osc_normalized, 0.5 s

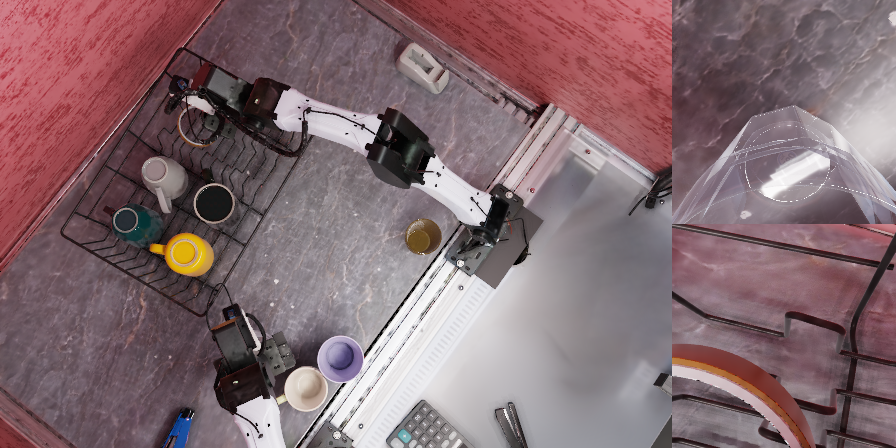R 590 -145 100, 56 19 -81, 32 -95 0, 22. L 219 181 80, 13 -8 -99, -50 -87 1, 94. Camera 138 38 1352, 9 -12 -99, -80 -60 0

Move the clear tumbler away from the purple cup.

[-0.225, -0.259, 0.189, -0.004, 0.100, -0.004, 0.50, 0.001, -0.002, -0.010, 0.004, 0.002, 0.001, -1.00]
